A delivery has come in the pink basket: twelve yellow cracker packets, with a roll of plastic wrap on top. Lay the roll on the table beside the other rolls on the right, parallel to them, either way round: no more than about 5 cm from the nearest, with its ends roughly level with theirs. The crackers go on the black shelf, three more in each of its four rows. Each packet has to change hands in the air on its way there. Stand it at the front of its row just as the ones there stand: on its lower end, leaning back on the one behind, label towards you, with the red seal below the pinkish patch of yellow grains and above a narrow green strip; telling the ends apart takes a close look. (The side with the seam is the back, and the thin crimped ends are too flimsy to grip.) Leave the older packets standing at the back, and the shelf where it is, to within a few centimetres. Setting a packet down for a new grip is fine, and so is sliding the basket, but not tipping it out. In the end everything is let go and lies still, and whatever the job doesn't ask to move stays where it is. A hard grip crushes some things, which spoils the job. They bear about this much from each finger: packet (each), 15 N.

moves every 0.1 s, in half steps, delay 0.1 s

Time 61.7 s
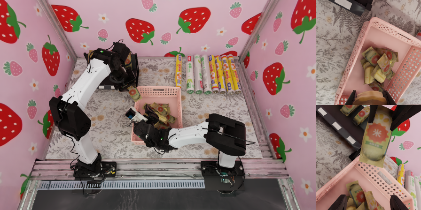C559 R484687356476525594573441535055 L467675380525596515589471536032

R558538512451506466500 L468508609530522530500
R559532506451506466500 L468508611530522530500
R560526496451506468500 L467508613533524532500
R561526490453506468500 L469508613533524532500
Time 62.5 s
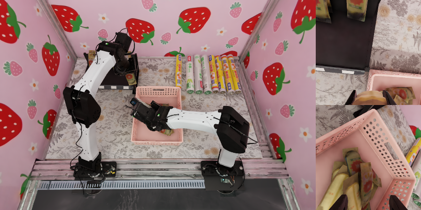C559 R495692360493567574559443557054 L462677408509592538599486511032

R558536468464506469500 L473506588526516525500
R556530466466506470500 L475508584523512521500
R552524467468504474500 L476512576519510520500
R547518472473506475500 L476514576518508516500
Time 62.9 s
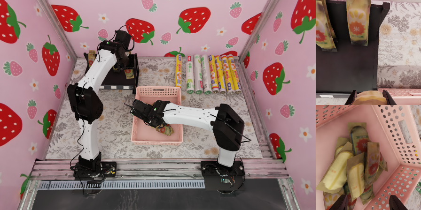C559 R500695356505580560553447566054 L459678419504588547600494501032

R543524476475506479500 L473522568514506514500
R539528477479504481500 L475522558511504511500
R538530481481504482500 L479520551509504509500
R532526484486504484500 L482518549509502509500
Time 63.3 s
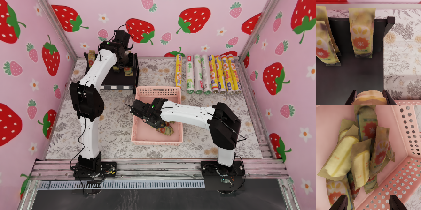C559 R503698353511585551550451571054 L457680425502587550600498498032

R529522488488504487500 L483516543509502507500
R525522491492502489500 L485514540509500507500
R524520495495502491500 L485514536507500505500
R524522495495502491500 L484520534505500505500
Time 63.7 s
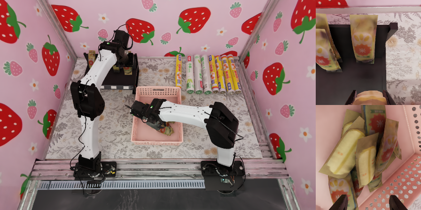C559 R504701352513587547549453573054 L456681428502586552600499497032

R526524495494502489500 L484520532505500505500
R527522494494502489500 L486514530505500505500
R526518495497502490500 L488510528505500505500
R526514495497502490500 L489510526505500505500
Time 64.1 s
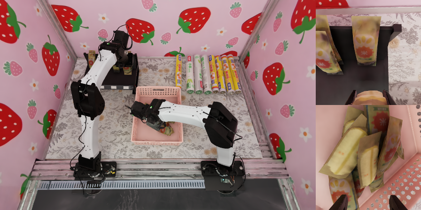C559 R504702351514588546549453574054 L455683429502586552600500497032

R526512497497502492500 L489510526505500505500
R524510497497502492500 L489510526505500505500
R522508497499502492500 L491510521
R512502498 L492504513
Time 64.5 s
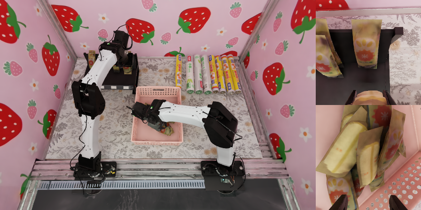C559 R506704351516588545549453574054 L455684431501585552600501497032

R508500497 L497498506
R506498499 L499494504
R504498499 L500496502
R502496500
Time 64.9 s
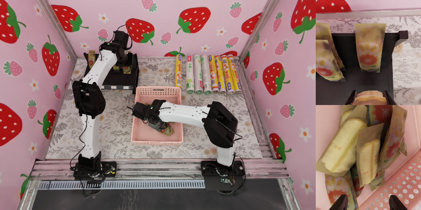C559 R507704351517588545549453574054 L454684432500584554600502497032

R502496500
R502496502
R500496502
hold
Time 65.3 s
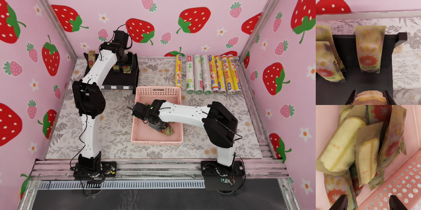C559 R507704351518588545548452573054 L454684433500584554600502497032

hold
hold
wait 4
R492498499502506502500
R485498496504512503500
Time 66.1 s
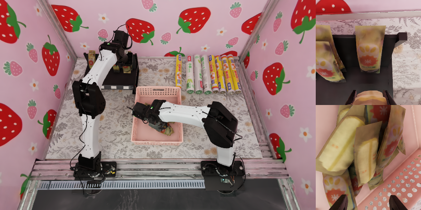C559 R507704351519587545549452573054 L454684433500584554600502497032

R475500491509524507500
R464504487511532507500
R459510481513540508500
R459510479515548508500
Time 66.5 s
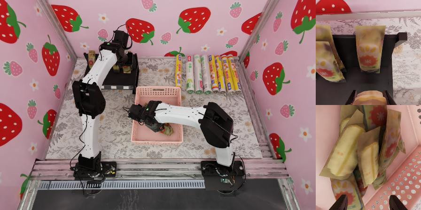C559 R502704349521586547559451564054 L454684433500584554600502497032

R476506485511538507500
R480504487511536505500
R488502487510534503500
R482504488512534502500
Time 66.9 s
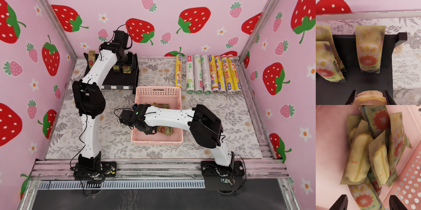C559 R496704347525584547572451549054 L454684433500584554600502497032

R489508489508524501500
R494508489508522499500
R495504493506520499500
R489504493508520499500
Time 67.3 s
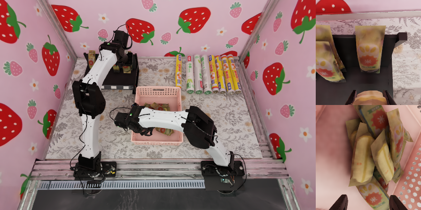C559 R494705345528583547578451539054 L454684433500584554600502497032

R491506491506516499500
R495508491506516497500
R495508491506516497500
R497506494503512496500
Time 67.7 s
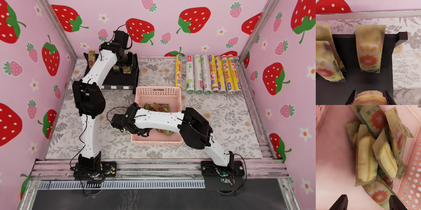C559 R491705344530583547582452531054 L454684433500584554600502497032

R501506496503506496500
R506506497501502494500
R506506497501500494500
R504506497501500494500
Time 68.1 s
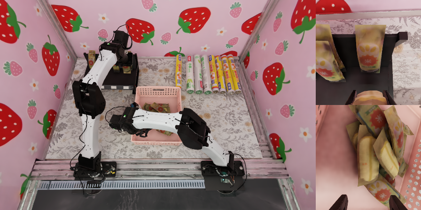C559 R490705344532582547584452527054 L454684433500584554600502497032

R504506497501500494500
R504506497
R502504500
R500502500
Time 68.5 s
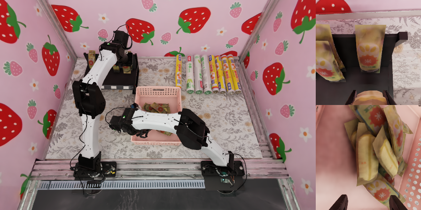C559 R491706344534581547583450527054 L454684433500584554600502497032

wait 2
R501504504 L500500502
R503510506 L501502506
R503514508 L501504510
R506520511 L500502512
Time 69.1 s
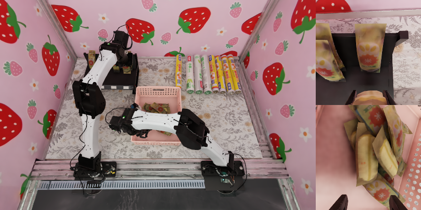C559 R491706344534581548582450527054 L454685432500585553600502497032

R508524511 L500494516
R508524511 L500486516
R508522513 L498484518506500497500
R508522515 L498486516
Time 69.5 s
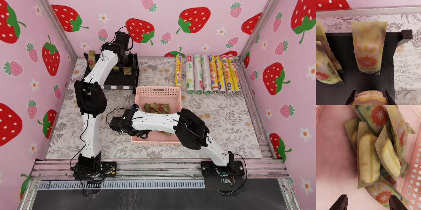C559 R491708344534581548583450526054 L454687434500585552600502497032

R510524517 L496490517
R510524517 L496490517
R510524517 L496490517
R508522515 L496490517
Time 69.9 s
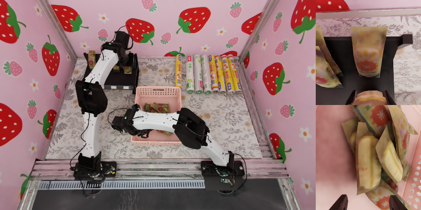C559 R493711346534581548582450526054 L454687435500585552600502497032

R506518513 L498488514
R506518513 L496490513
R510520515 L496492515
R512522515 L496496515
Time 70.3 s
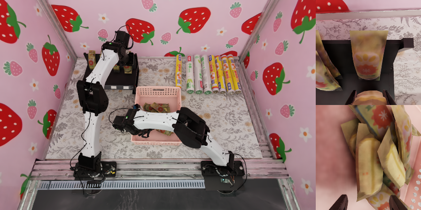C559 R493712347534581548583450526054 L454688436500585552600502497032

R510522517 L496496517
R508520517 L496496517
R508520515 L498494514
R510522515 L498494514
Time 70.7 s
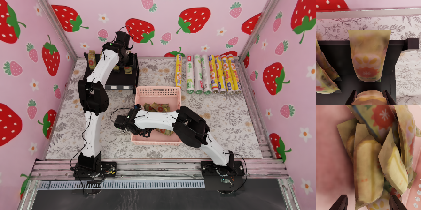C559 R494715348534581548583450526054 L454690437500586551600502497032

R510522515 L498494512506500499500
R510520515 L498496512506500499500
R508516511498500500495 L498498512
R507512509498498500495 L497496510
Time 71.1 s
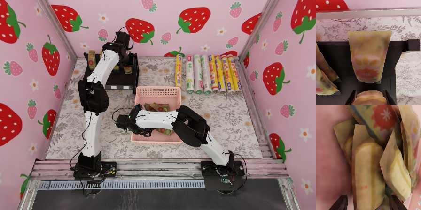C559 R495717349534581548583450526053 L454690437500586551600502497032

R505510507498498500495 L497494510
R507510505498498498495 L497492510
R507510505498500498495 L497492510
R507508505498500498495 L497490508
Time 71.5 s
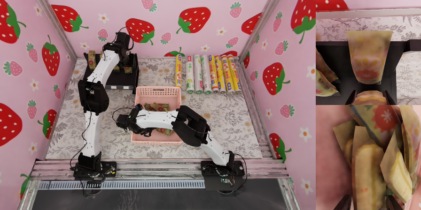C559 R495717350534581548583450526044 L454691438500585552600502497032

R506508503498500498495 L497492506
R504508501498498500495 L499494504
R502506500500498500495 L500496502
R500502498500500500495
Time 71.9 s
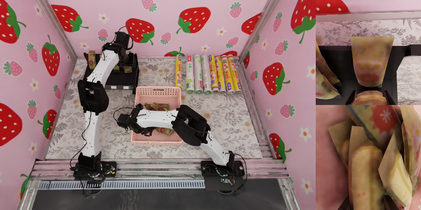C559 R496718351534581547582449527038 L454690439500585553600501497032

R496496501500500502495
R496496501500500502495
R496496501500500502495
R496496501
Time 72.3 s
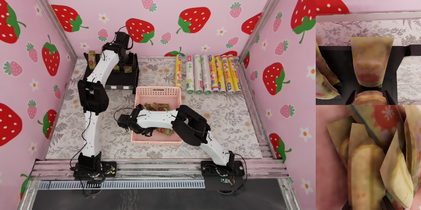C559 R496719350535581547582449527032 L454690439500585553600502497032

R496496501
R496496501
R496496501
R496496501 L500498500500500500520
R496496501 L500498500500500500520
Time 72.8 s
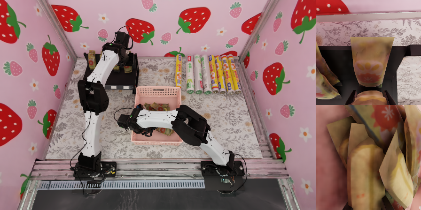C559 R496719350534581547582449527031 L454690439500585553600502497040

R498496500 L500498500500500500512
hold
hold
hold
